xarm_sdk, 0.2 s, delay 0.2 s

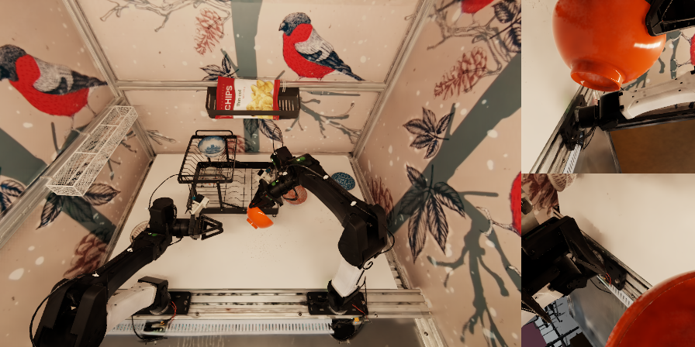R 252 -12 238, -24 76 -61, 3 -62 -79, 5. L 190 103 194, 4 -99 -11, -24 -11 96, 74. Camera -139 -32 861, 65 -1 -76, 0 -100 1
right.set_servo_cartesian([252.0, -11.7, 237.5, -127.6, 7.4, 11.9])
right.set_gripper_position(50)
left.set_servo_cartesian([190.0, 102.8, 194.5, 96.3, -14.0, 0.6])
left.set_gripper_position(671)

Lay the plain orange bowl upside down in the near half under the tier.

right.set_servo_cartesian([242.2, -1.8, 250.7, -123.7, 10.1, 13.8])
right.set_gripper_position(0)
left.set_servo_cartesian([193.0, 89.0, 200.9, 96.7, -21.0, -0.1])
left.set_gripper_position(679)
